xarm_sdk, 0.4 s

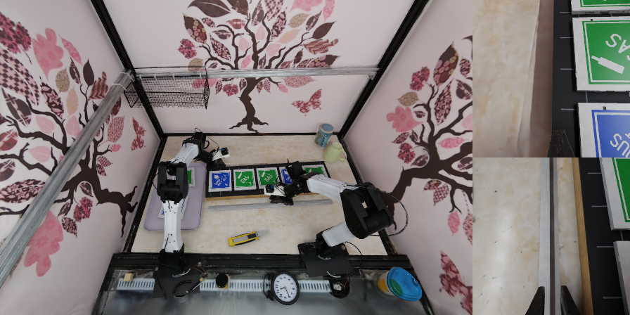R 230 -133 53, 3 65 -76, 100 -5 0, 17. L 453 89 64, -1 -71 -71, -100 5 -3, 0. Camera -148 54 902, 61 -4 -79, -10 -99 -3
right.set_servo_cartesian([229.9, -132.9, 53.0, 179.8, -40.4, 87.5])
right.set_gripper_position(155)
left.set_servo_cartesian([453.5, 88.6, 63.8, -177.4, -44.9, -94.5])
left.set_gripper_position(0)

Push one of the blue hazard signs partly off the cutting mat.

right.set_servo_cartesian([233.6, -134.9, 77.2, 179.6, -39.7, 87.5])
right.set_gripper_position(163)
left.set_servo_cartesian([438.4, 90.0, 47.4, -179.6, -44.8, -92.9])
left.set_gripper_position(3)
